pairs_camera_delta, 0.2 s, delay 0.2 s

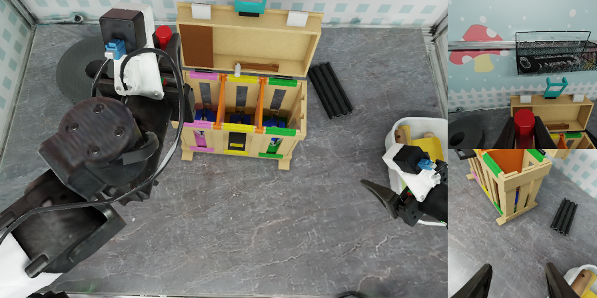R 279 42 565, -52 -37 77, 66 -74 9, 59. L -73 -130 393, 16 -91 39, 99 14 -8, 17. Camera 729, -1 -33 -94

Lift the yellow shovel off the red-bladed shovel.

R: position x=+30 y=-6 z=+17 rotation rx=-2.4 ry=+9.1 rz=-13.7 grip=-7 | L: position x=-58 y=+31 z=+17 rotation rx=-2.6 ry=-0.9 rz=+4.1 grip=-17
